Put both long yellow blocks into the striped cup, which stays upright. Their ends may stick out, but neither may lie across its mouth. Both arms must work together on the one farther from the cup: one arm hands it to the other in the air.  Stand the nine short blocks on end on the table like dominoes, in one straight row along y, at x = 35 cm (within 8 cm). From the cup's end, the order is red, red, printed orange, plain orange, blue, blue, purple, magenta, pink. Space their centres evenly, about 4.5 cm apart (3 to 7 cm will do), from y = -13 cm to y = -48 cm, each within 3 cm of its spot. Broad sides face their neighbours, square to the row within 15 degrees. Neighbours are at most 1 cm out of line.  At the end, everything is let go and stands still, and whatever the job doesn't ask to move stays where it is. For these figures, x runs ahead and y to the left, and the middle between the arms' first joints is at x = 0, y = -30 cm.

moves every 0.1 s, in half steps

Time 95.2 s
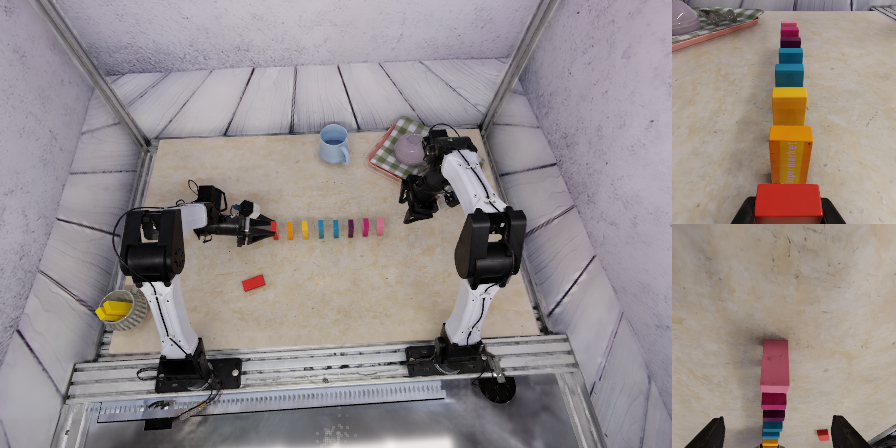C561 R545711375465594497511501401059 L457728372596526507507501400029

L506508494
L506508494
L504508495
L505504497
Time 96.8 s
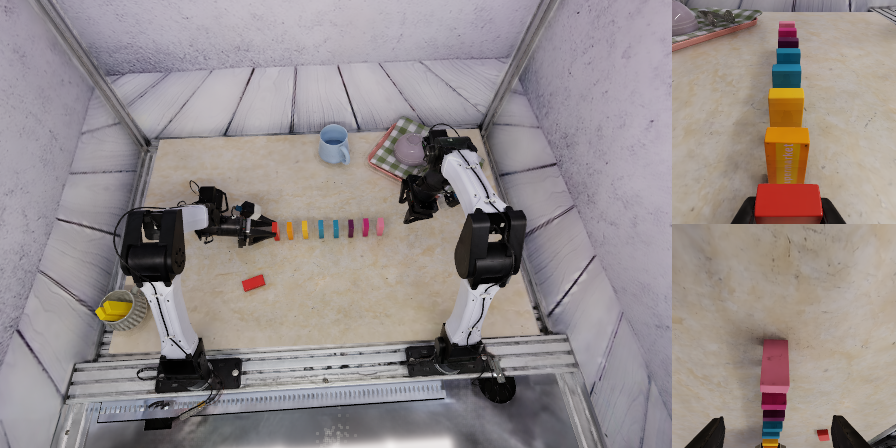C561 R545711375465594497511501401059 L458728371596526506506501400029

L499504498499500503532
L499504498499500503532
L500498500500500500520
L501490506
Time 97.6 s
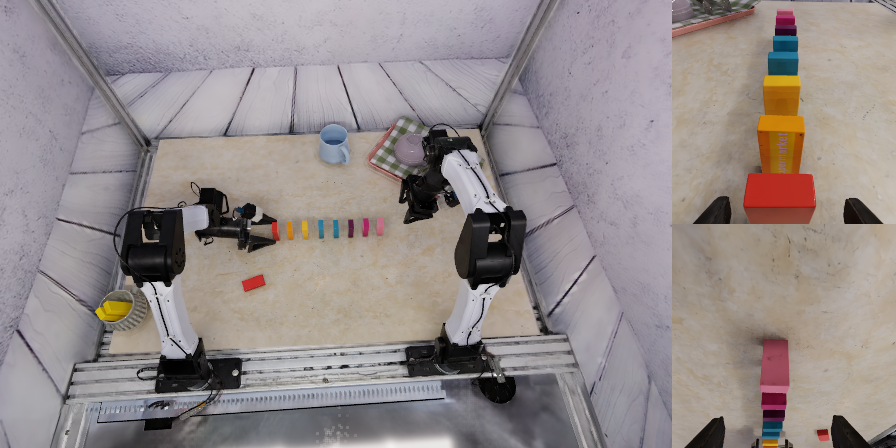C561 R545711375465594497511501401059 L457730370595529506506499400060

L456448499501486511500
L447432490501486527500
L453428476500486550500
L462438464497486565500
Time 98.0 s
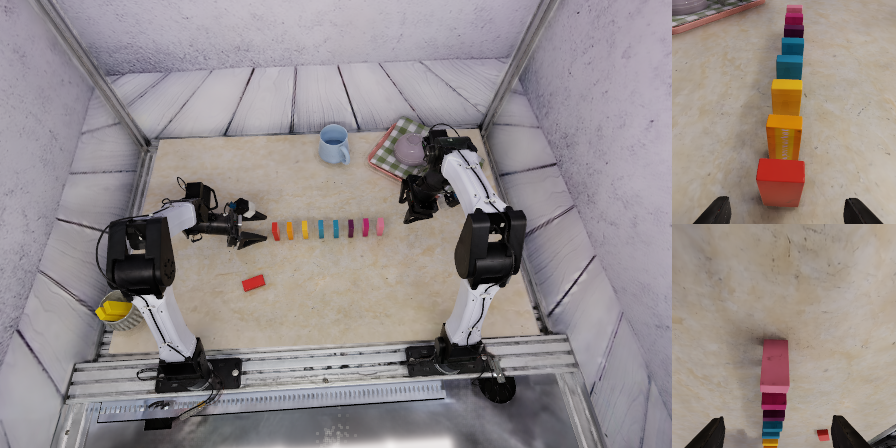C561 R545711375465594497511501401059 L451722369590541512513502401060

L472464449488486575500
L479488436480482580500
L486510428474480582500
L482518425474476582500
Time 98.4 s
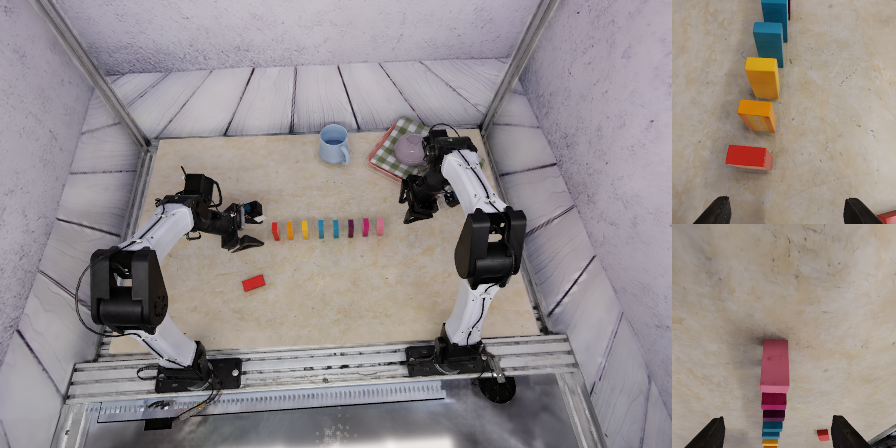C561 R545711375465594497511501401059 L450717360569571513515503401060

L475520429475474584500
L471518431478472585500
L468520433478472585500
L464518435480470584500
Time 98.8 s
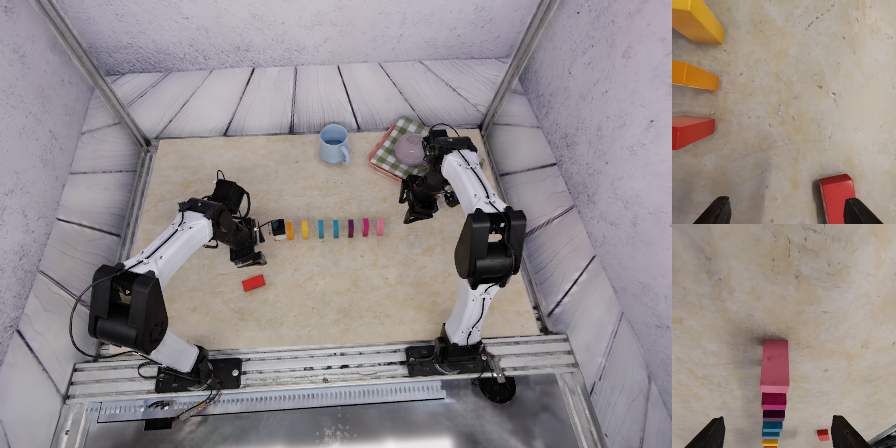C561 R545711375465594497511501401059 L451722348535594504519497402060

L461512446484470579500
L462508455489472576500
L463510466492474568500
L464518472491476562500
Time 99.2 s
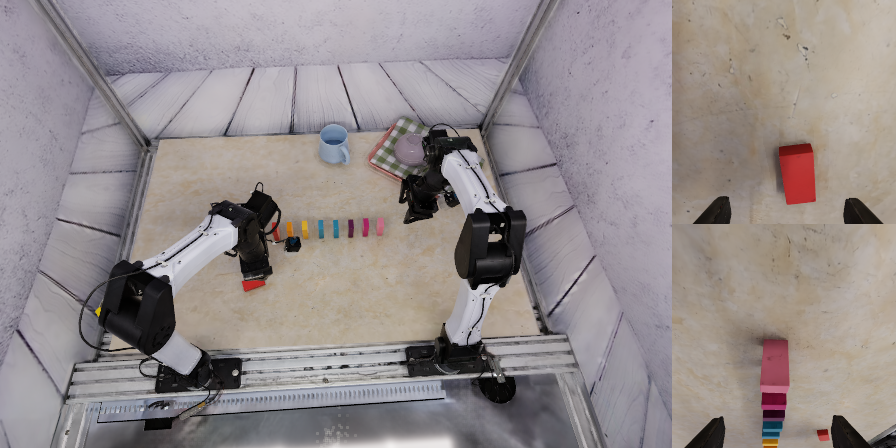C561 R545711375465594497511501401059 L449725339501600497526497404060

L465518478492478552500
L470512487494480544500
L474506494498484533500
L479502500501486527500
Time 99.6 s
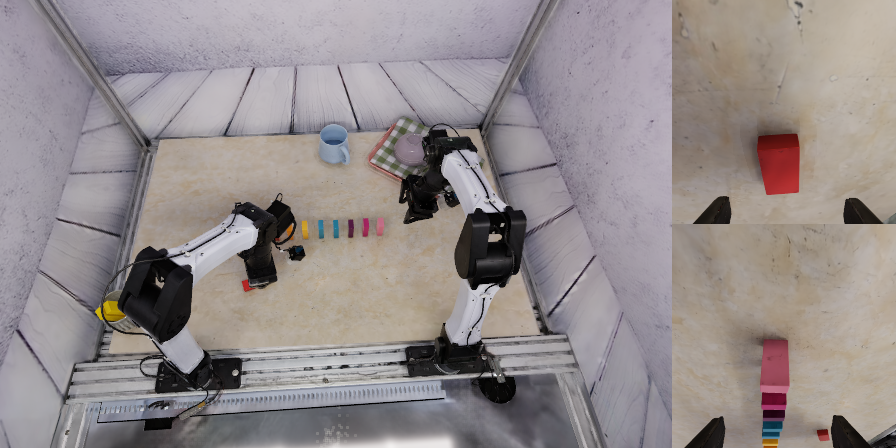C561 R545711375465594497511501401059 L447728335482598490532496406060

L481496503503490519500
L487492505505492513500
L488490507507494508500
L490490508506496506500
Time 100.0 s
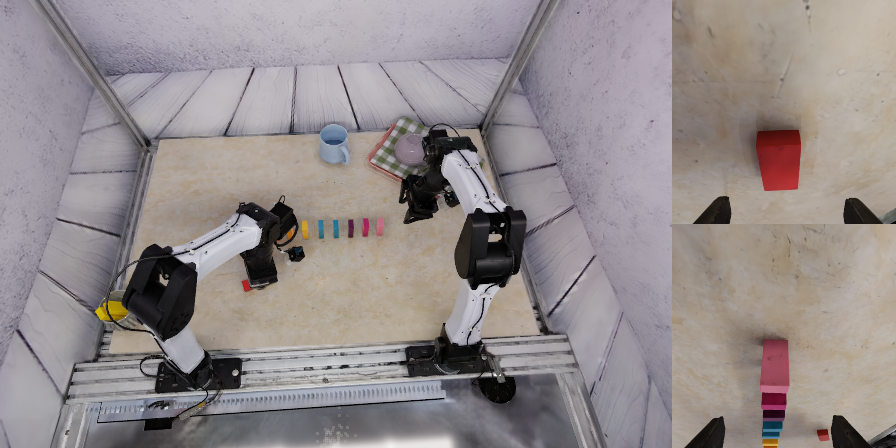C561 R545711375465594497511501401059 L446729334479597489535497406060

L490490508506496506500
L492490507506496506500
L492492507505496504500
L496494505
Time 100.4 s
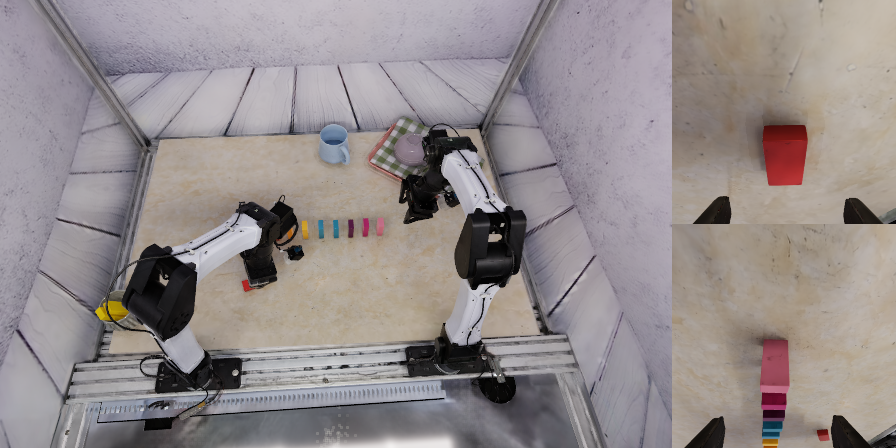C561 R545711375465594497511501401059 L445728335477597490536499407060

L496496502
L498496501
hold
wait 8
L503512501502500499492
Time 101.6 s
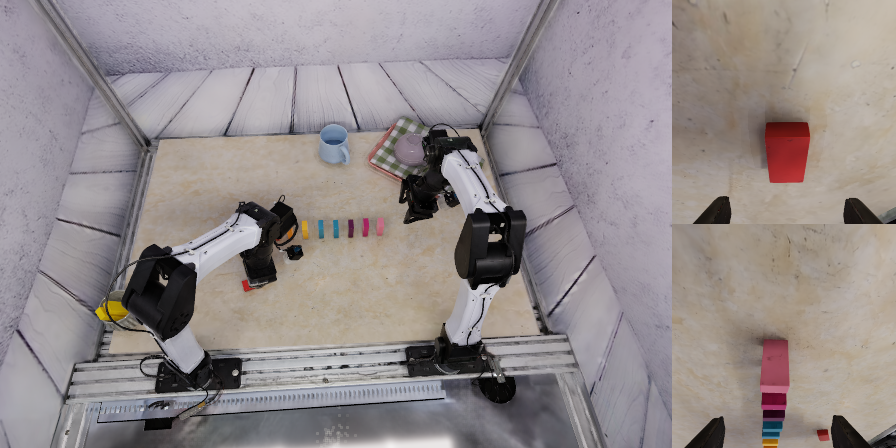C561 R545711375465594497511501401059 L445728335476597490536500407058

L503528501502500499492
L501544502
L500558500
L499558498
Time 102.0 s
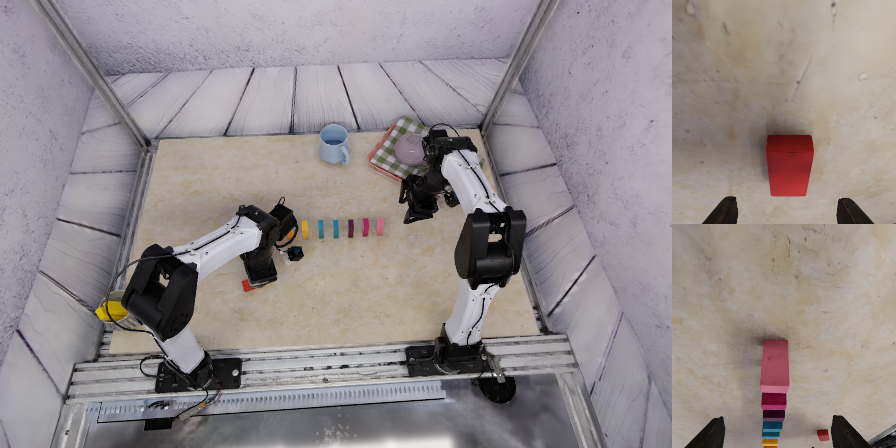C561 R545711375465594497511501401059 L445731336477597492536501407052

L500558500
L499552498
L498548496
L497538495
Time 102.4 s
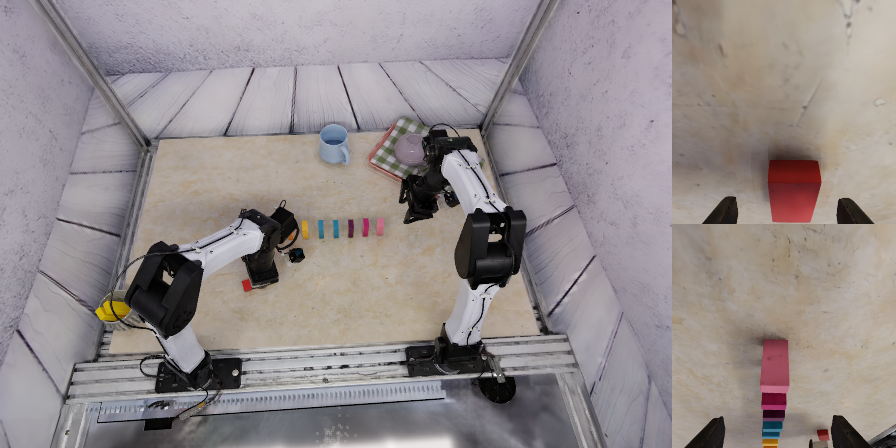C561 R545711375465594497511501401059 L445735336478597494536502407052

L496532493495500503500
L495530491493500504500
L494528489493500504500
L494528489493500504500
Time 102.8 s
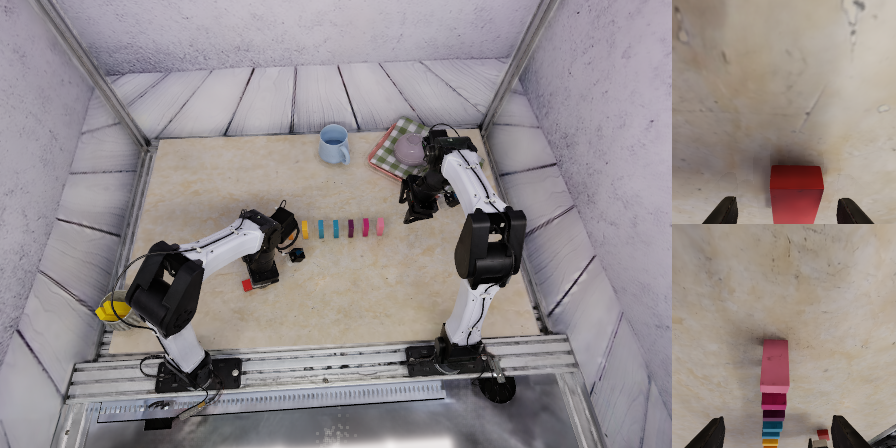C561 R545711375465594497511501401059 L446735337478597494536502407052

L494528489493500504500
L495524491493500504500
L497514495
L499506498
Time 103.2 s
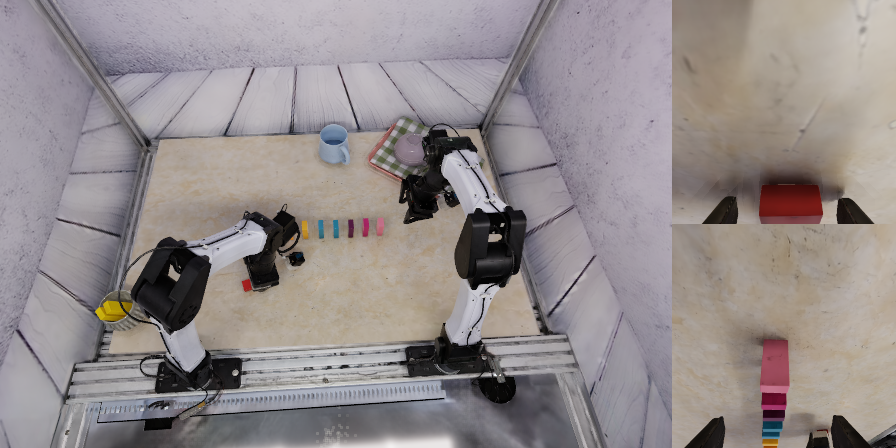C561 R545711375465594497511501401059 L445739336476597491536500407052

L500500500
hold
hold
hold
L500498500500500500466
